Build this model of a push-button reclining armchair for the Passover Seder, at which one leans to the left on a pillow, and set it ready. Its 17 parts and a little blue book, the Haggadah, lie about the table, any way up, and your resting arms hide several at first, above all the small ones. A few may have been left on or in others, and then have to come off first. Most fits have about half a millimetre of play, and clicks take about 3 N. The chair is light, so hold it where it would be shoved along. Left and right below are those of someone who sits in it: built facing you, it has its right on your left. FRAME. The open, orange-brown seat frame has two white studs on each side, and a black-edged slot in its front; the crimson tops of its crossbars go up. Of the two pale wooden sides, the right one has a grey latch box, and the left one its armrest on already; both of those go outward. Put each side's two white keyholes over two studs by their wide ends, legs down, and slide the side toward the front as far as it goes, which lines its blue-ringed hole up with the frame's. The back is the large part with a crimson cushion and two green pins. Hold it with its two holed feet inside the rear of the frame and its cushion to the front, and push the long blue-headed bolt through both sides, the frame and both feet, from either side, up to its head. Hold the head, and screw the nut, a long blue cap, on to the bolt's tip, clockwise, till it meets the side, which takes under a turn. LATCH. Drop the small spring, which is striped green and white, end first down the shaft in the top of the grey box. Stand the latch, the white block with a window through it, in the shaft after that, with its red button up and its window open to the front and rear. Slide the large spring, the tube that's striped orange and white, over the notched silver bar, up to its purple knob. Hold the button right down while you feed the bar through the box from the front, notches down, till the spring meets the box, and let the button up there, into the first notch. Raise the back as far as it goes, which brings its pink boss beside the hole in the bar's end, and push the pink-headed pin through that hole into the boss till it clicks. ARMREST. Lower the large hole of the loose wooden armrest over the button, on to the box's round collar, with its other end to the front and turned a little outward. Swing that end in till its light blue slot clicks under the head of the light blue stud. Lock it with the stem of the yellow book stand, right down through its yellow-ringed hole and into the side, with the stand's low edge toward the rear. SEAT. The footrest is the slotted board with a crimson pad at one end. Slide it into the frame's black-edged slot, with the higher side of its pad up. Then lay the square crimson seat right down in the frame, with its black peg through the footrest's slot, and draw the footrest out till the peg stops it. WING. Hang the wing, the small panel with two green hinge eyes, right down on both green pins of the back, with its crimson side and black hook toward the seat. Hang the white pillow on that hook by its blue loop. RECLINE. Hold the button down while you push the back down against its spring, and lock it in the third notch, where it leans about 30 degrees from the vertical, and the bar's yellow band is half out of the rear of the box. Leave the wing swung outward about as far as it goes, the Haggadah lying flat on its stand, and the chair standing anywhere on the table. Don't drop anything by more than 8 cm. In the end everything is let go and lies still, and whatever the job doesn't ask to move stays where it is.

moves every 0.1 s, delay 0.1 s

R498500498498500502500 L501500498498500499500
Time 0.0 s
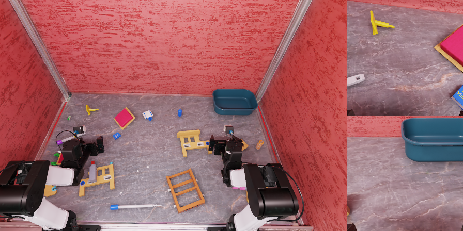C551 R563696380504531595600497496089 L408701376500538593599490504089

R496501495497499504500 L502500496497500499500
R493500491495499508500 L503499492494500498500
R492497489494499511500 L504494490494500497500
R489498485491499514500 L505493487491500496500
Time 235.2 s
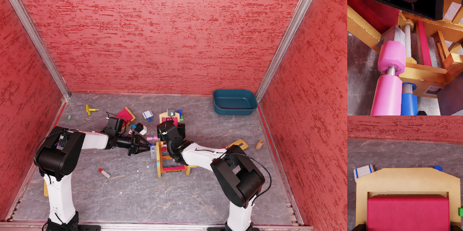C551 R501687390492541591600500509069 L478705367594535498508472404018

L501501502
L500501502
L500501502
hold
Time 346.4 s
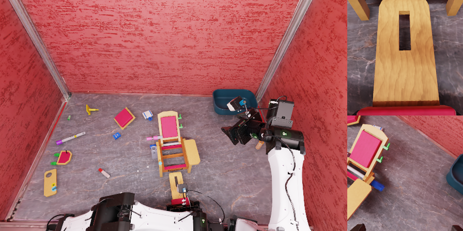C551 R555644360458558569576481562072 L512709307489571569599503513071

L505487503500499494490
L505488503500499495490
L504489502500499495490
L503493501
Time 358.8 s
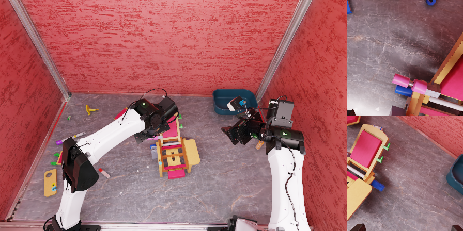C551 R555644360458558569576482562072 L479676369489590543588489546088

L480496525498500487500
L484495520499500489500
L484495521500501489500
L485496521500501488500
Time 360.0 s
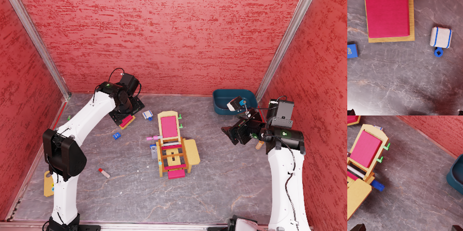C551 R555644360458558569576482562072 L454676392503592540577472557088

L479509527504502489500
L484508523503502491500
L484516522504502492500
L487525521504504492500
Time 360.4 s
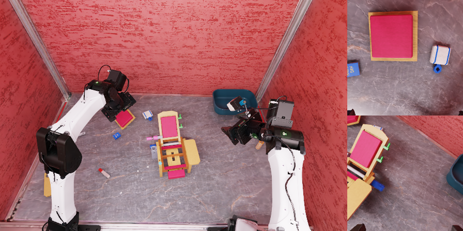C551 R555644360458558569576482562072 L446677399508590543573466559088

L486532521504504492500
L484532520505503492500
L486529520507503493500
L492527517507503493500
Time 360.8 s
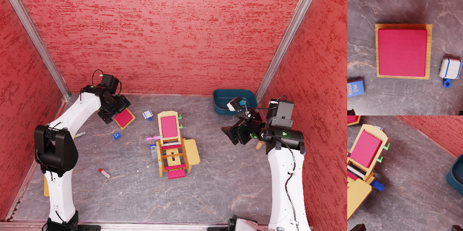C551 R555644360458558569576482562072 L439687402510590542571464560088

L500515515507504494500
L502510516507504495500
L502510515507504495500
L501515512505504496500
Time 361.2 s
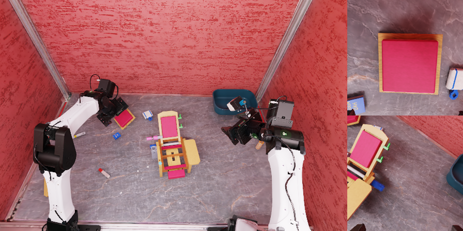C551 R555644360458558569576482562072 L436692405513588545570460559088

L500517510503503496500
L501514510503503496500
L503514510503503496500
L504515508502504497500
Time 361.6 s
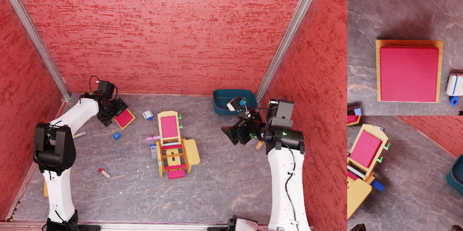C551 R555644360458558569576482562072 L436695406513587547570458558088

L505516508501504497500
L506517508501504497500
L506514507501503497500
L505509507502503497500
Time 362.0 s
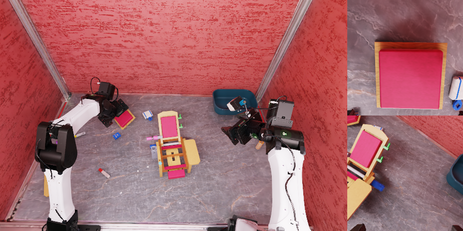C551 R555644360458558569576482562072 L436698407514588546570458558088

L505506506502503497500
L505505505502503497500
L505506505502503497500
L505506505502503497500
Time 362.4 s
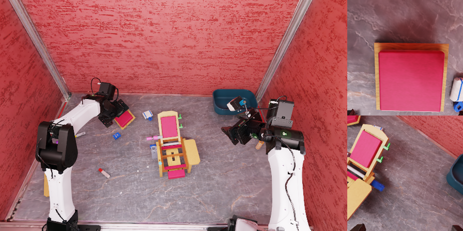C551 R555644360458558569576482562072 L436698408514587547570458558088

L504506504501503497500
L503506501500503498500
L501504500
hold
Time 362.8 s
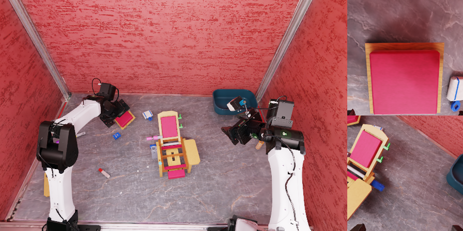C551 R555644360458558569576482562072 L437699409517586547570456556088

hold
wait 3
L499503501
L499506503500499501500
L500510505
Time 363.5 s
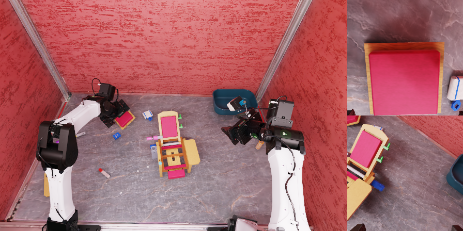C551 R555644360458558569576482562072 L437700409518586547571455555088

L500512506
L501511507
L502509507
L502507508
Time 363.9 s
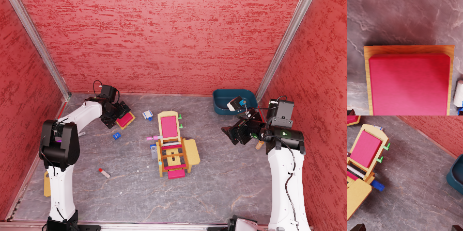C551 R555644360458558569576482562072 L437704410518587546571456555088

L502506509
L503505509
L503504510
L502502509
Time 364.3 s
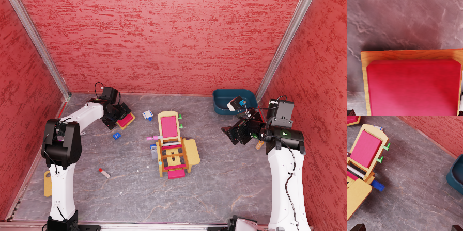C551 R555644360458558569576482562072 L438708411518587546571456555088

L502504508
L502505506
L502506505
L502505503
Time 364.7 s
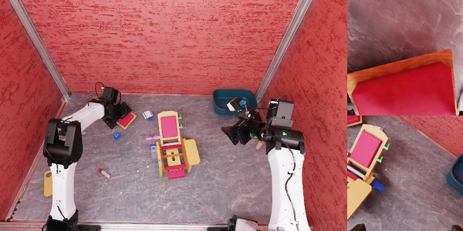C551 R555644360458558569576482562072 L438709413518586548571455554088

L502504502
L502504501
L502504501
L502504501
L502504501
L500504501
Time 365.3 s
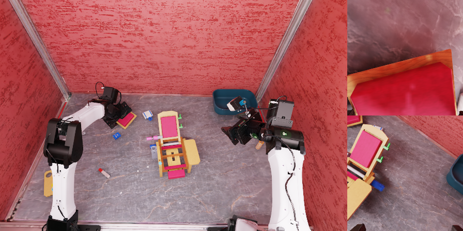C551 R555644360458558569576482562072 L438709414518586548570454554088

L500504499
L500504498
L500504497
L500504497
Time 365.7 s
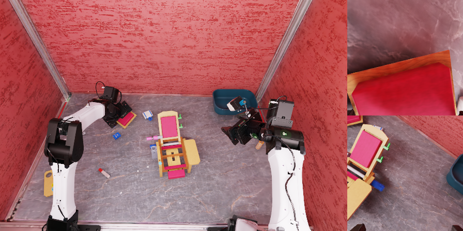C551 R555644360458558569576482562072 L438709415517586549570455555088

L500504497
L500504497
L500504497498500500479
L500504497498500500479
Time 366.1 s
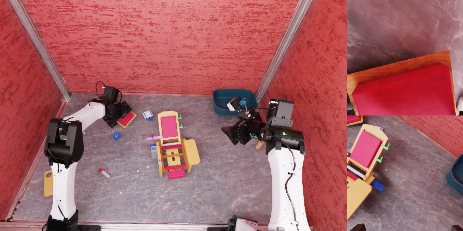C551 R555644360458558569576482562072 L438708415517585549570455555084

L500505496498500500487
L499506496498500500489
L500506496498500500489
L500506496498500500489
L500506496
L500506496
L500506496
L500506496
L500506496
L500506496
L500506496
L500506496
L500506496
L500506496
L500505496
L500506496
L500506496
L500499496
L500492495
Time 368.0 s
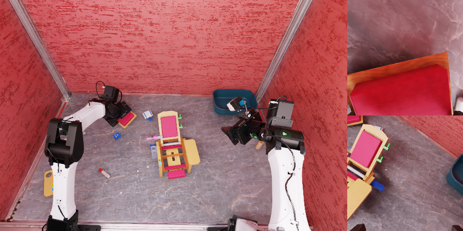C551 R555644360458558569576482562072 L438708415517585549570455555078

L500481495
L501470497
L500453501
L501438506504500499500
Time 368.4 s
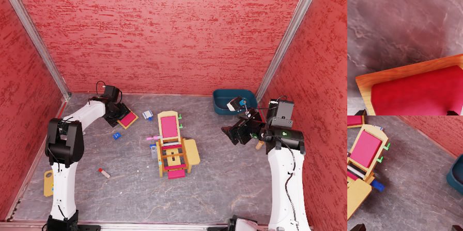C551 R555644360458558569576482562072 L438707412515589544571459558067

L500500500500500500500
L500500500
L500508496
L502487506504500499500
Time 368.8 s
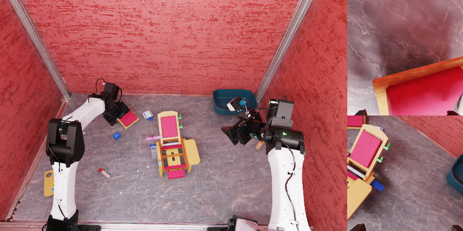C551 R555644360458558569576482562072 L437707411514591539571463560067

L502476510507500499500
L502475510507500499500
L502468509507500498508
L502461509508500498508
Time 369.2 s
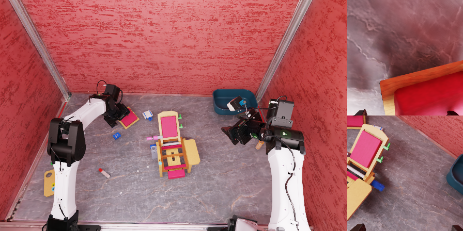C551 R555644360458558569576482562072 L437708410513592537571465561069

L506461509509498505518
L510463508510495512514
L514463508511493518508
L514464508511492520500
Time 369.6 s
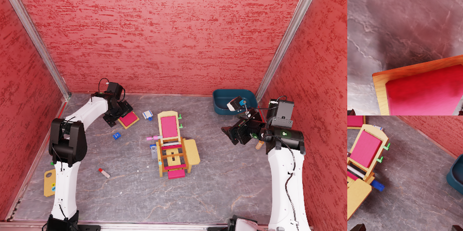C551 R555644360458558569576482562072 L439705411506591540573468561088

L508469509511489521500
L500478509510487522500
L497490507508486523500
L496495506507486524500
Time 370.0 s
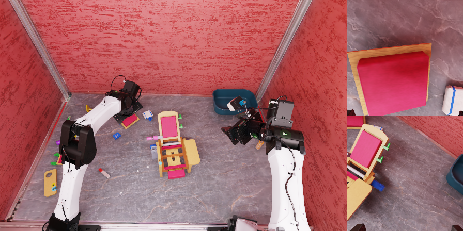C551 R555644360458558569576482562072 L447698412489587548575476562088

L494492504506490518500
L495489504507491516500
L494486504507491515500
L495485507508491513500
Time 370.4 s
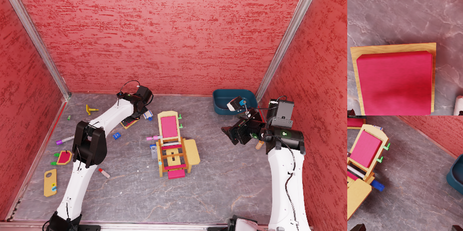C551 R555644360458558569576482562072 L449702412468581548574489567088

L492490505506493509500
L490492502503496506500
L488492504503497503500
L491491506504498502500
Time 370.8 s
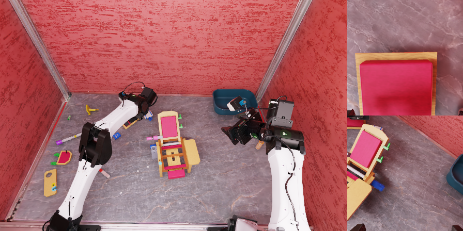C551 R555644360458558569576482562072 L448702414457575549571494571088

L492491506504498501500
L493492506504498500500
L493492506503498500500
L493492506503498500500
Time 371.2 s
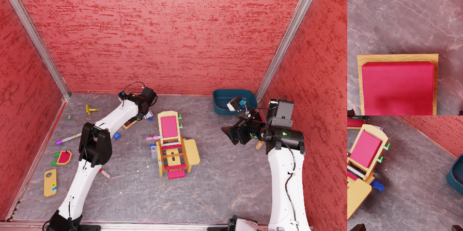C551 R555644360458558569576482562072 L448702414456575550571495571088

L493492505503498500500
L494491504503498500500
L496491503503499500500
L499492503
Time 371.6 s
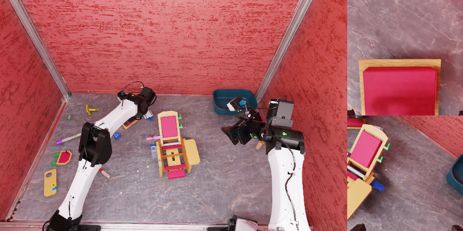C551 R555644360458558569576482562072 L446702415455574549570495572088

L501492502
L501493501
L501494501
L501494500
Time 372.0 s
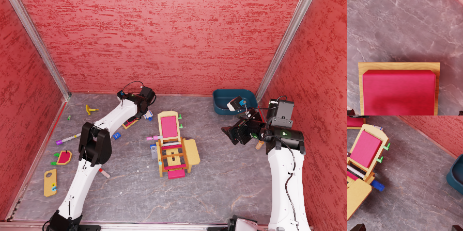C551 R555644360458558569576482562072 L446701415455574550569494572088

L501494500
L501494500
L500495499
L500495500
L501495499
L500497499
hold
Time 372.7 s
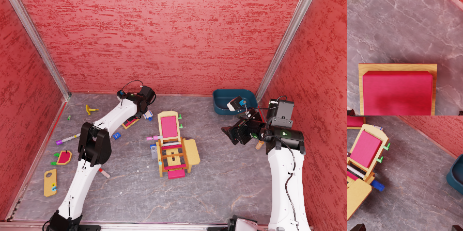C551 R555644360458558569576482562072 L446700415455573551569492572088

hold
L500503499
L500502500
L501502500
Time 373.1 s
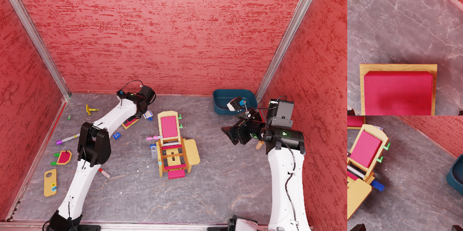C551 R555644360458558569576482562072 L446699415455573551569492572088

hold
L503507497498500500500
L505512495496500500500
L506513494495500500500
L505516493494500501500
L505520494494500501500
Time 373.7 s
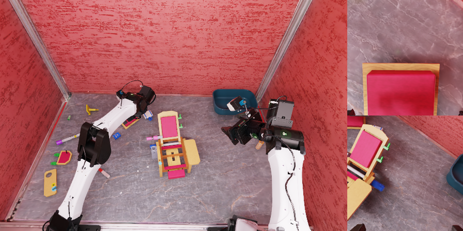C551 R555644360458558569576482562072 L446699415455574550569493572088

L505526493493501501500
L506528493492501501500
L503529495493501501500
L501531497493500501500
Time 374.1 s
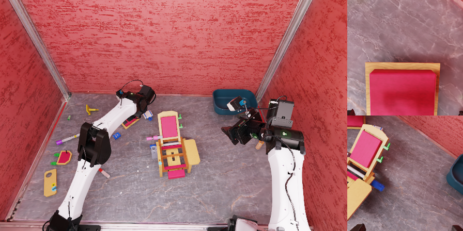C551 R555644360458558569576482562072 L446699414455574549569494572088

L499530499494500501500
L499530499494500501500
L501527499494501500500
L501524499495501500500
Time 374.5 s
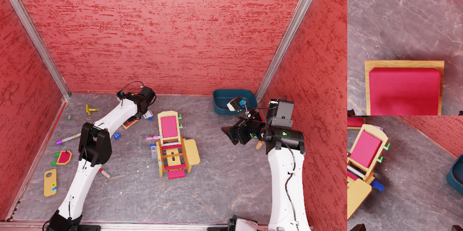C551 R555644360458558569576482562072 L446701414454574548569495573088

L501524499495500500500
L502524499495500500500
L501524499495500500500
L501521498495501500500
L501512498497501500500
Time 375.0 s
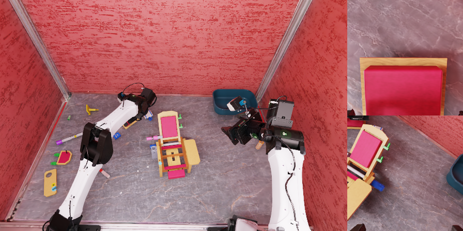C551 R555644360458558569576482562072 L446705414454575547569497573088

L500503499
hold
hold
L498502500
L497503501
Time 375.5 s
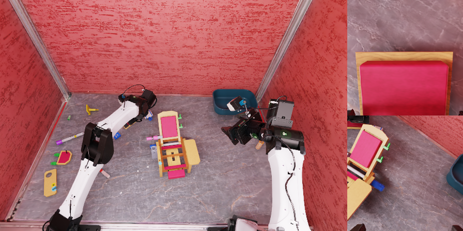C551 R555644360458558569576482562072 L446707413454576545569498572088

L496503503
L495502504500500499500
L496502505
L496503504
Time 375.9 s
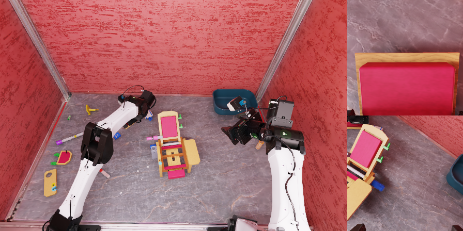C551 R555644360458558569576482562072 L445708414454577545569499573088

L497505505
L497506505
L498506504
L498506502
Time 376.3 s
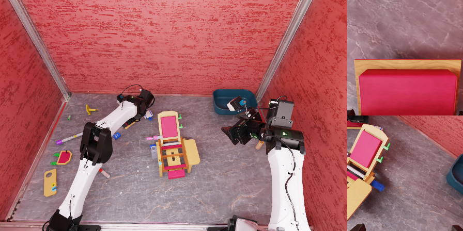C551 R555644360458558569576482562072 L444709415455577545569498573088

L499506501
L500506501
L500505501
L500504501
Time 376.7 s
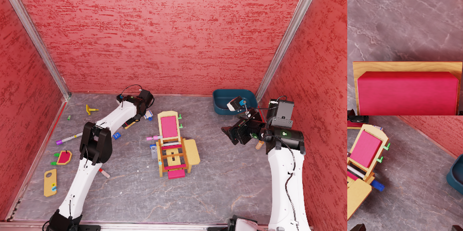C551 R555644360458558569576482562072 L444709415455577545569498573088

L500503501
hold
hold
hold
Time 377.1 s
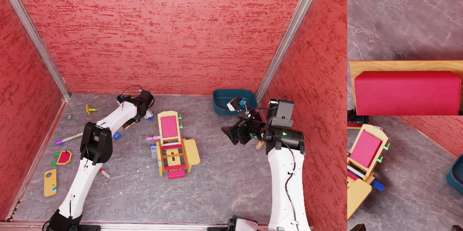C551 R555644360458558569576482562072 L444710415455577545569499572088

hold
L500500500500500500478
L500500500500500500478
L500499500500500500489
L500500500500500500491
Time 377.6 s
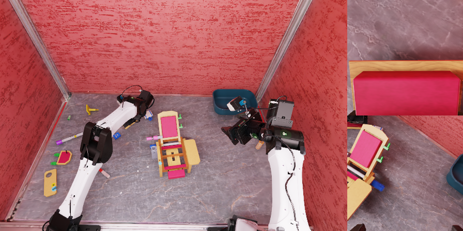C551 R555644360458558569576482562072 L444710415455577545569499572077

L500500500500500500490
L500500500500500500490
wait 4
L500492500
L500484500
L504473497500503500490
L509463495499506500490
L515457488497512501490
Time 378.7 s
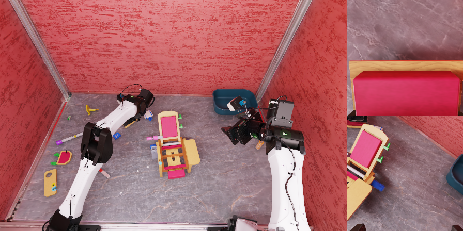C551 R555644360458558569576482562072 L444708415455577544570500572077

L522446485498517500490
L528437481498522500490
L533431478498526499490
L534432478498528499490
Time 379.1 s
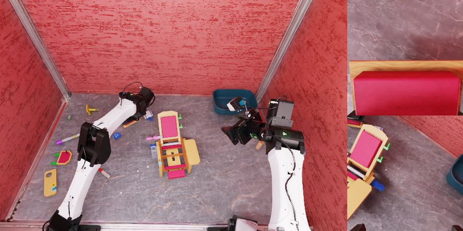C551 R555644360457558569576482562072 L447701411460580545579506560077

L532439476497528500490
L530446474496528500490
L529450473495528501490
L529452471495529500490
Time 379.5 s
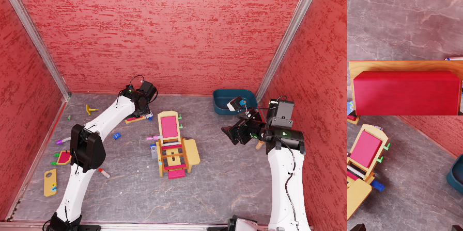C551 R555644360457558569576482562072 L456686405472582550592508537077

L530452471496529500490
L530452470496529500490
L530454469496529500490
L530456469496529499490
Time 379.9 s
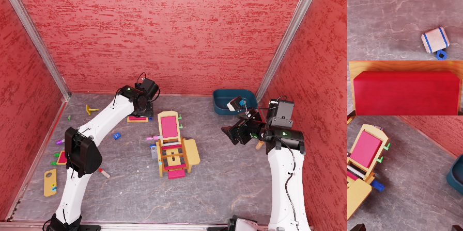C551 R555644360457558569576482562072 L463678397484585550599512510077

L530455470497529499490
L529455470498529498490
L529456469499529498490
L529460468498529497490
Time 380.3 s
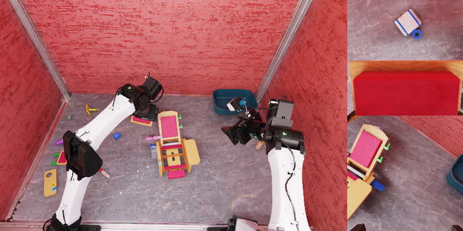C551 R555644360457558569576482562072 L471673390495589545597514482077

L529462468498529497490
L530466468498529497490
L529470467498529497490
L530474467497530497490
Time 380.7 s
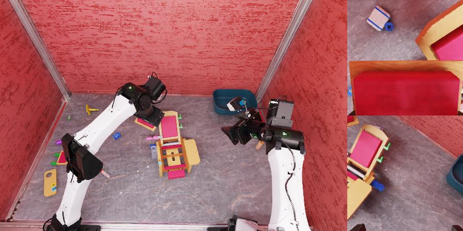C551 R555644360457558569576482562072 L478669382506592539589513456077

L530475467497530497490
L530477468498529496490
L530485468497529497490
L530493467495529498490
